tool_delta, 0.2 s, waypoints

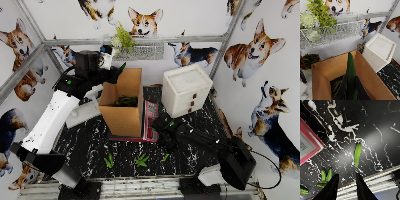R 80 767 296, -7 100 3, 83 8 -55, 33. L -151 410 534, 44 38 81, 89 -8 -45, 15. Camera 854, 0 76 65, 100 1 0

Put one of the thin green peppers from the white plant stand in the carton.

R501512509492502502499 L500500500500500500496
